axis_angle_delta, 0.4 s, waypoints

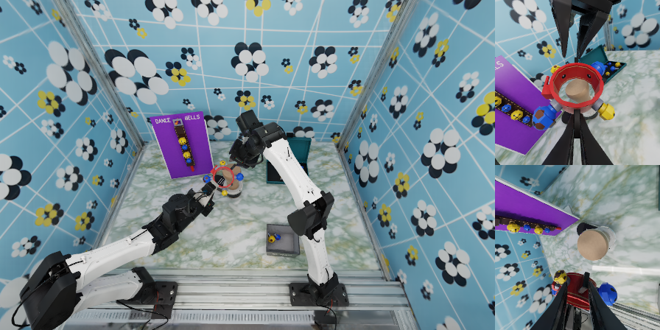R 394 -1 275, 27 48 -84, -22 -81 -54, 29. L 307 77 219, 84 -49 -22, -54 -75 -38, 8. Camera -110 -53 880, 63 1 -78, 1 -100 0

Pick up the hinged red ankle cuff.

right position: -1.0 -4.3 2.0; rotation: 0.61 -0.78 -0.15 1.1; gripper: 2.8
left position: -1.2 -1.1 -1.3; rotation: -0.06 0.48 -0.87 8.3; gripper: 0.0
